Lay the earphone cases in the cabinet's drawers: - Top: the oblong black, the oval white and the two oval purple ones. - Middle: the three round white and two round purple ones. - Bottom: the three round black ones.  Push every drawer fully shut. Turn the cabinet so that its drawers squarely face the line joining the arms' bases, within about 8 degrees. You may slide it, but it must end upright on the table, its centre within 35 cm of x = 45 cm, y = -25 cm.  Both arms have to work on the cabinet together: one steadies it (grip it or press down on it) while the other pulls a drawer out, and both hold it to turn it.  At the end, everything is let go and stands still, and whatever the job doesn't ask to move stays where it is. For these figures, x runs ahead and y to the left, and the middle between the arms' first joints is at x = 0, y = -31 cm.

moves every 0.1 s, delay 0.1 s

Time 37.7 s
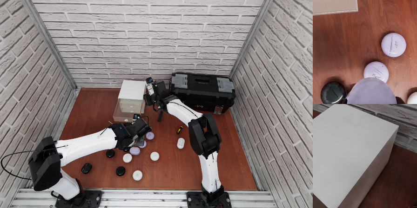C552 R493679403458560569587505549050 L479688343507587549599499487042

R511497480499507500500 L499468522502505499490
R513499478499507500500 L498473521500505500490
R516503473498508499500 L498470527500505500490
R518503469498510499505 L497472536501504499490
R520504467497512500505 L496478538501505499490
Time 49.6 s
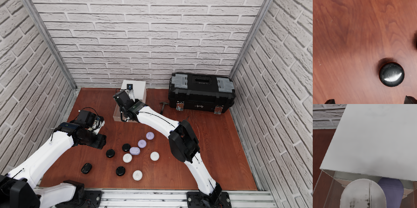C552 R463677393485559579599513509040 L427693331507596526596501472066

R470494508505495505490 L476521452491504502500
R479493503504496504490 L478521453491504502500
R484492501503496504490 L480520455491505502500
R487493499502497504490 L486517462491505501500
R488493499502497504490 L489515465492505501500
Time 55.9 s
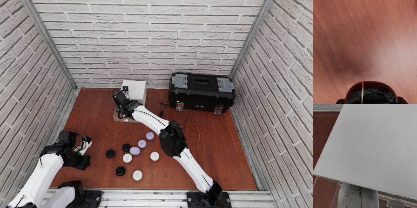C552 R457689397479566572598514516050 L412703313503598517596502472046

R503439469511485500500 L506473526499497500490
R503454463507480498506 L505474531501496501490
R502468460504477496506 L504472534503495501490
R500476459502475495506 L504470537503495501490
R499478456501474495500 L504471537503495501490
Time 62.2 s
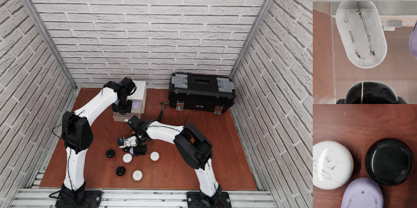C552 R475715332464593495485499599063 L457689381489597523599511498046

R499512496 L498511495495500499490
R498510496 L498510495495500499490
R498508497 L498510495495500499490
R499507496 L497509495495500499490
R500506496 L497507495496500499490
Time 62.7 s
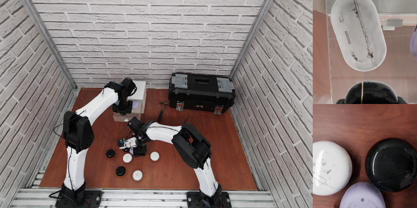C552 R474717332464593495485499599063 L457691381490597522599511498046

R500505496 L497506495497500499490
R500505496 L498505495
R500505496 L499503496
R500504497
R501503498
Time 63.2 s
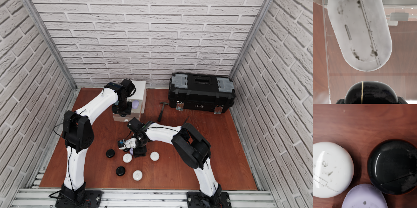C552 R474718331464593495484499599063 L456692380491598519599510498046

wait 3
L500498500
L500498500
L500498500
L500498500
L500498500
L500497500
L500497500
R500500500500500500493 L500498500500500500514
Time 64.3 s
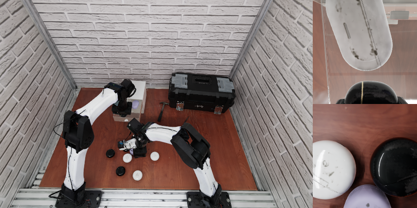C552 R474719331465594495484499599063 L456693380491598519599510498046

R500500500500500500493 L500498500500500500511
R500500500500500500486 L500498500500500500508
R500500500500500500486
R500500500500500500486 L500494501
R500500500500500500486 L500490500
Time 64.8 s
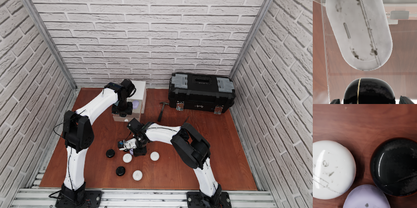C552 R474719331465594495484499599044 L456693379491598518599510497056

R500493500500500500486 L500476501504500500500
R500486500500500500486 L500466501506500500500
R500468502500501501493 L496457499511501500500
R499450505500501502493 L492449499516501499500
R496438512501502505493 L485458496517501499500
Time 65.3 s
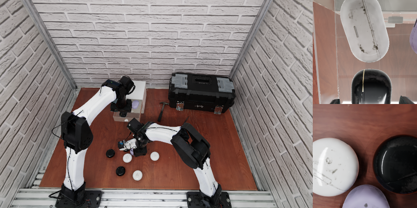C552 R475718330467594493484501599044 L455685380491597523600510498056

R494431520503504508490 L482473496516501499500
R497437519502504508490 L483490499514502499500
R500444521500505508490 L480500503514502498500
R500447521499506509490 L479501506515501498500
R498447521499506510490 L480497507516502497500
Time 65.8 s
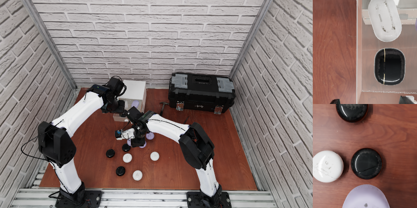C552 R472699339460592498488497599044 L446679373493593537600509497056

R496446522499506510490 L482492508517502496500
R495445522499506511490 L482492507518503496500
R495448522499506510490 L483494506517503495500
R497454522498506510490 L483495506517503495500
R497459522497506509490 L483494506517504495500
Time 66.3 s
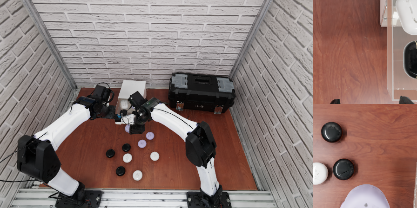C552 R470679349449586505497492600044 L436679370496587550600506498056

R497465520496506508490 L484494506516504495500
R497470525496506508490 L483493505517504495500
R497474528496506509490 L482493505519505495500
R497487533497506510490 L486494505517505495500
R498500535497506509490 L491491508515505496500
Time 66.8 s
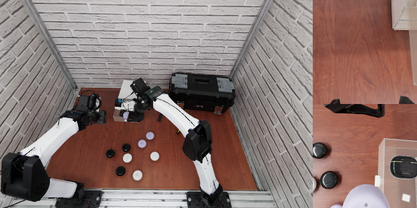C552 R468669361441580509505492600044 L424682366499579561600503498056

R497508535497506509490 L500488513512505497500
R493506535499505510490 L505490513509504497500
R492500530501504511490 L506492511507503498500
R492494527503503511490 L505494508505502498500
R492490524504502510490 L504495507505502498500
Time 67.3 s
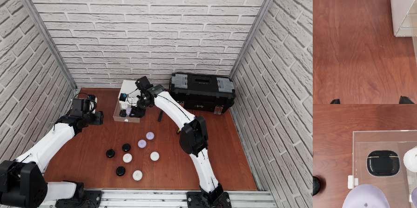C552 R469676371439578510513497599044 L424680367501575566600502495056

R492492522503502509490 L504496507504502498500
R493495520502501508490 L503496506504501499500
R494494518502501507490 L502497504
R495491516502501507490 L501498502
R496489515503501507490
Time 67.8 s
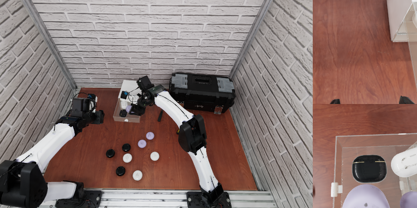C552 R468678376436576512514497599044 L424679369503572569600501494056

R495489515503501507490
R496491516502502507490
R496492514502501506490
R496491512502501506490
R496489510502501505490
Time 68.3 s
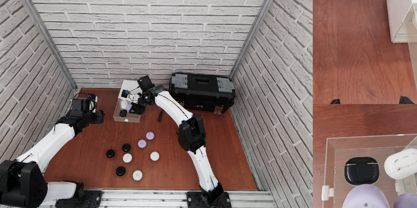C552 R468679379435575513516497599044 L424679369503572569600501494056

R496487508502500505490
R497488508502500505490
R497489507502500505490
R498492506501500504490
R498494504501500503490
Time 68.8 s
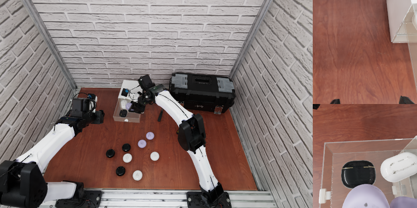C552 R467677380432572514516496599044 L424679369503572569600501494056

R498496502
hold
hold
hold
hold
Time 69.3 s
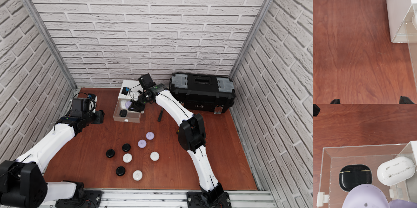C552 R467676381431571515516496599044 L424679369503572569600501494056

R502504499500501498490
R503507499501501496490
R505517499500502491490
R507527499500502487490
R507536498499502484490
R505542496498501482490
R504535495499500484490
R504525495500500486490
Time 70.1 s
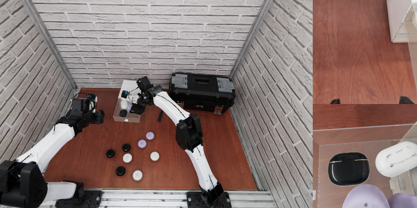C552 R468685382440578515519495598044 L424679369503572569600501494056

R505514496500500490490
R505506497501500493490
R504503497501499495490
R504504496500499495490
R504504495500499495514
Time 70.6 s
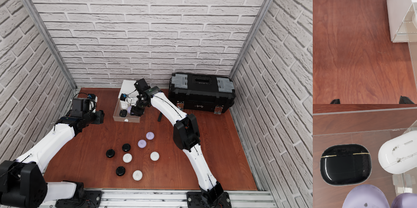C552 R468689382445582515519494598044 L424679369503572569600501494056

R503504496500499496512
R502505496500499496509
R502504496500499497500
R501498497 L504500499
R501493499 L508500498
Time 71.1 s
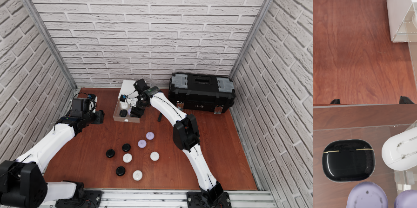C552 R469690381448584515518493598055 L424679369503572569600501494056

R500480500501500504500 L519500495501500499493
R500470500501499509500 L527500493501500499493
R501464501501500514500 L533501490501499499492
R502452504503501520500 L533503489501497500495
R503449516505506522500 L533505489501496500500
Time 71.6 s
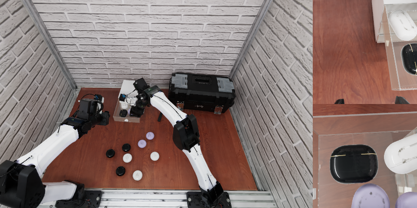C552 R468687379444582513517496599055 L437678366508571570599500489046

R504447529507510523500 L531505489501495500500
R503455540508514521495 L529506491502494500500
R504467543507517518495 L528508492501494500500
R505474545506518516494 L526517493501494500500
R506477547505520516500 L525524495501494501500
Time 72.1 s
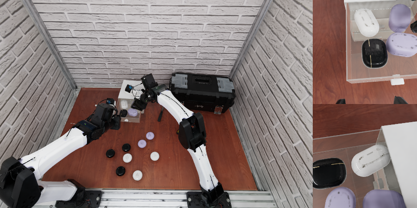C552 R471679392434570527533494594049 L453678360509570571599499488046

R508481550505521515500 L522529497502494501500
R510487552504522514500 L520531499503495500500
R510494552504521512495 L514524502503495500500
R509495549503520511495 L509516504503495499500
R507491542504517510500 L505509505504495499500
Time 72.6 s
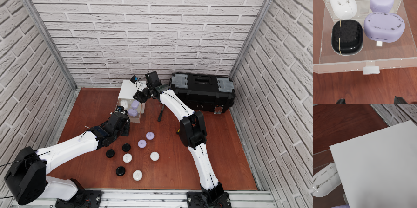C552 R474678407435561545554496584043 L461688358508570571599500490046

R507486536505514510500 L502506505503496500500
R507484532505512510500 L499508503502497501500
R507485529505511509500 L498508503
R507488526504510508500 L499508502
R506490523504509507500 L499508502
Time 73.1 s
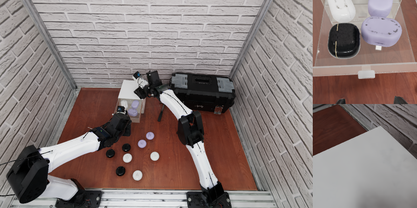C552 R475677416437556554564498577043 L462687358507568573600499491046

R505490520504508506500 L498508502
R505489520504507506500 L499508501
R506488520504507506500 L499505500
R506488520504507506500
R507490517503506505500
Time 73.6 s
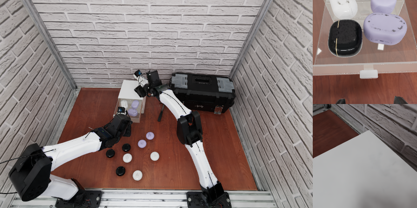C552 R475677420439554558568499573043 L461689359505568574600500493046

R506491514503505505500
R505491512503504504500
R505492511503503504500
R504491510503503504500
R504492510503503504500
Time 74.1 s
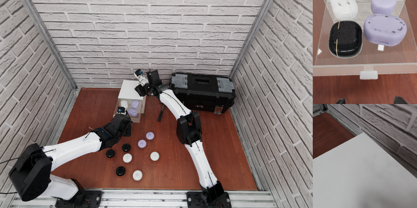C552 R476676421440553559570500572043 L461689359505567574600500493046

R504493509503502503500
R503494507502502502500
R501497503
R499498501
hold
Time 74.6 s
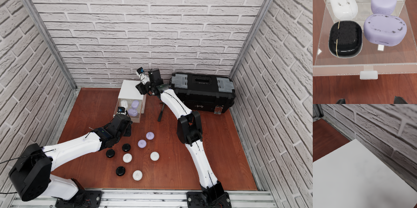C552 R477674424440550562572500570043 L461689359505567574600500493046

hold
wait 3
R500505499 L500500504
R499508499 L500500508
R499517499 L501500519502500500500
R499525499 L504497529504500499500
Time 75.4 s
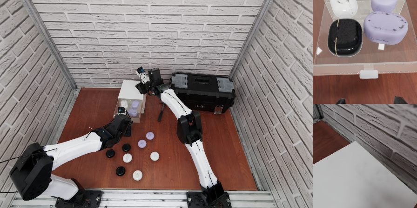C552 R477674424439549563572500570043 L461691359504569573600501493046

R500531498 L505492541507501498500
R499525498 L508486547510502496500
R499513500 L509484550511502496500
R499509499 L510483550511502496500
R500509496 L510482552512502497500
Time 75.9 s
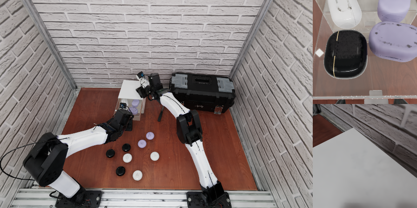C552 R477682425439549563572500570043 L462694373503566575600502495046

R501509496 L509482552512503497500
R501509495 L509482551512503497500
R501509494497499499500 L508482549512503497500
R501509494498499499500 L507482537510502497500
R501509494498499499500 L507482533509502497500
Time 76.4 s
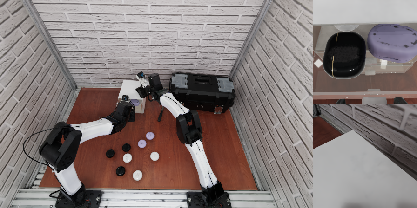C552 R476682425439547564572499570043 L463694388503559580600501495046

R502509494497499498500 L506483530508502497500
R503509493496499497500 L506484531508502497500
R503510493495500497500 L504485525507502498500
R503509494495500497500 L503486522507502498500
R503509495496500497500 L503486520506502498500
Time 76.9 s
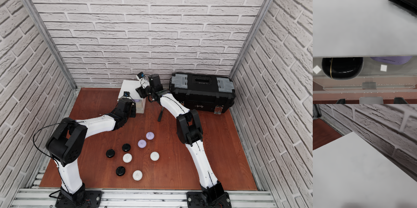C552 R477682425439547564572499570043 L464694394504556582600501494046

R502509496496500498500 L503486521506502498500
R501508497497500498500 L503486521506501498500
R501508498498499498500 L503487519506501498500
R500507498 L503487519506501498500
R500507498 L502487519505501498500
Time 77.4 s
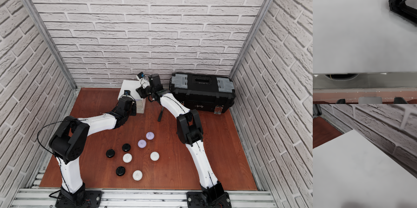C552 R477682424439548563572500570043 L465694398505555584600500494046

R500507499 L502487517505501498500
R500507499 L502487514505502499500
R501507499 L501488512504502499500
R501507499 L501488511504502499500
R500506499 L501488511504501498500
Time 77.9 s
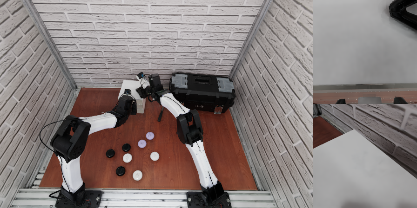C552 R477682424439548563571499570043 L465694399505554584600500494046

R501506499 L501488511504501498500
R501506499 L501489510504501499500
R500506499 L501492506503501499500
R500506499 L501492506503500499500
R500506499 L501492506503500499500
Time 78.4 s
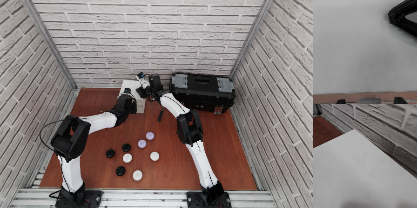C552 R477682424439548563571499570043 L465693401506553584600501493046

R500506499 L501493505503500499500
R500506499 L501493504503500498500
R499506499 L500493503503499498500
R500506499 L501493503
R499506499 L500493503
R500506499 L500494503
R500506499 L500494503
R499506499 L500494503
R499506499 L500495502
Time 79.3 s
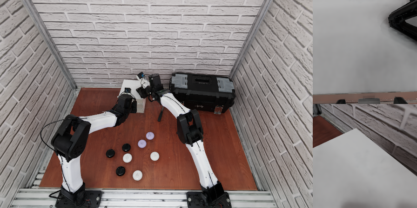C552 R477682424439548563571499570043 L465692402507552585600500492046

R499506499 L500496501
R499506499 L499498500
R499506499
R499506499
R499505499 L499499497
R499506499 L499499494
R499506499 L498499487
R499505499 L497500480
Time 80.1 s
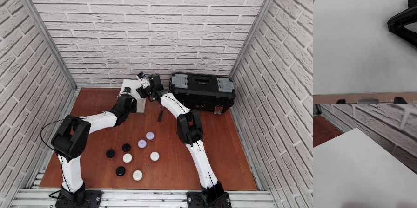C552 R477682424439548563571499570043 L466691402507551586600499492046

R499505499 L497501473
R499505499 L497505467497500502500
R499505499 L497521468495501503500
R499505499 L500536470493502505500
R499505499 L500540475491502505500
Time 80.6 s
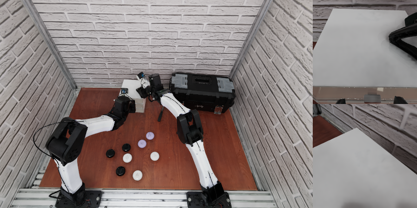C552 R477682424439548563571499570043 L464687399507541591600495495046

R499505499 L501540480491502506500
R499505499 L501541483491502506500
R499505499 L501548482490502507500
R499505499 L500554481488503508500
R499505499 L501553481487503508500
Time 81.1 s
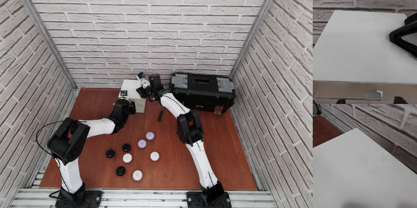C552 R477682424439548563571499570043 L464689399507537593600493496046

R499505499 L501548481487503508500
R499505499 L501546481488503508500
R499505499 L501548481488503508500
R499505499 L500550480487503508500
R499505499 L500548480486503509500
